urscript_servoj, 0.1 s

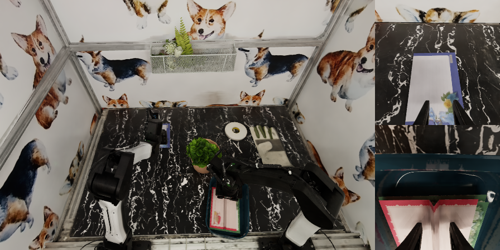R joints 45 96 56 -50 0 57, 190 -101 36, 0 0 -100, -17 -99 0, 36. L joints -16 110 65 6 -12 -11, 501 202 86, 77 0 -63, 0 -100 1, 32. Camera -121 66 894, 64 -1 -77, -2 -100 -1
servoj([0.7934, 1.6752, 0.9860, -0.8662, -0.0002, 0.9988]) # right
rq_move(155) # right
servoj([-0.2809, 1.9276, 1.1268, 0.1070, -0.2040, -0.1845]) # left
rq_move(168) # left

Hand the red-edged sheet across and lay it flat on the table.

servoj([0.7959, 1.6802, 0.9653, -0.8583, 0.0050, 0.9927]) # right
rq_move(255) # right
servoj([-0.3469, 1.6594, 0.8851, 0.0559, -0.1507, -0.1362]) # left
rq_move(166) # left
